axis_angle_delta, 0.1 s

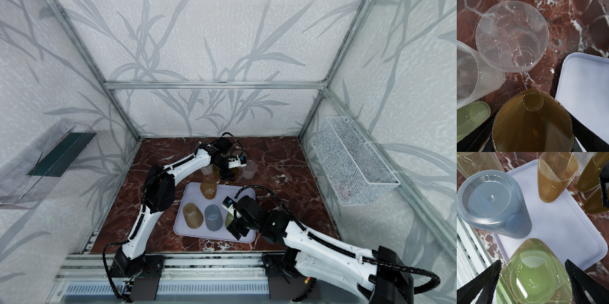R 161 -89 109, 34 47 -81, 81 -59 0, 94. L 403 -82 75, 7 -47 -88, -99 -12 -2, 75. Camera -48 -59 799, 64 0 -77, 0 -100 0

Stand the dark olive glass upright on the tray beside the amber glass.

right position: 0.0 0.0 0.0; gripper: 9.5
left position: 0.0 0.0 0.0; rotation: 0.79 0.62 0.00 0.5; gripper: 6.2
